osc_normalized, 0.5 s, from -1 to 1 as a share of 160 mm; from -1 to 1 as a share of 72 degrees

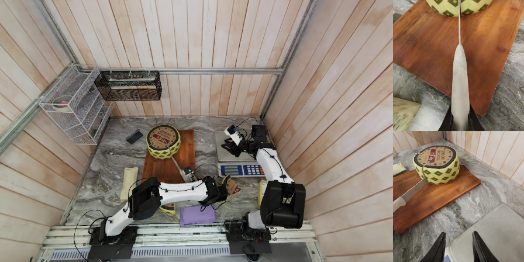R 367 -225 197, 50 71 -50, 82 -58 -1, 31. L 210 -33 73, 62 41 -67, 50 -86 -6, 16. Camera -114 -66 890, 63 -2 -77, -2 -100 0

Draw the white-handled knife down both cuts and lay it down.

[0.000, 0.000, 0.000, 0.000, 0.000, 0.000, 0.37, 0.001, 0.006, -0.081, 0.003, 0.001, -0.005, 1.00]
